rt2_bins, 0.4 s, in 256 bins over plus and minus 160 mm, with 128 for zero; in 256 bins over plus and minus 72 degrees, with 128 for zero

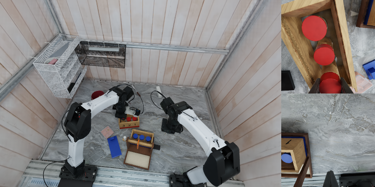R 225 -185 156, 1 1 -100, -13 -99 -1, 0. L 328 98 97, -3 -5 -100, -100 5 3, 29. Camera -106 -41 880, 64 4 -77, 9 -100 2

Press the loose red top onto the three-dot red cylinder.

0 128 128 128 128 128 128 255 128 128 128 128 128 128 206
